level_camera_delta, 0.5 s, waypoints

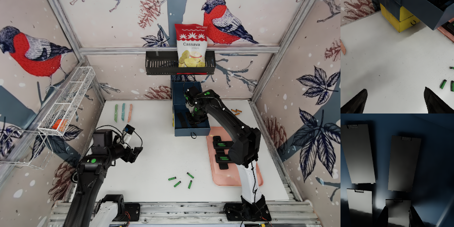R 124 704 517, -7 98 20, 94 0 33, 30. L -176 663 360, 44 65 62, 82 0 -57, 80. Camera 880, -1 77 64, 100 1 0

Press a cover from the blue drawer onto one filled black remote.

R535410486517478506493 L500500500500500501499
